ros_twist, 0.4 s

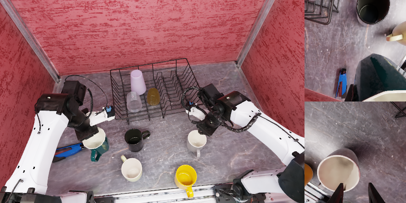R 239 -191 146, 13 11 -99, 68 -74 0, 37. L 239 249 218, 12 -14 -98, -93 -37 -6, 7. Camera -82 43 854, 56 -4 -83, -9 -100 -2

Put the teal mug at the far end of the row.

right_twist: {linear: {x: 0.000, y: 0.000, z: 0.000}, angular: {x: 0.00, y: 0.00, z: 0.00}}
right_gripper: {position: 0.036}
left_twist: {linear: {x: -0.006, y: 0.001, z: -0.196}, angular: {x: 0.01, y: 0.13, z: -0.01}}
left_gripper: {position: 0.000}
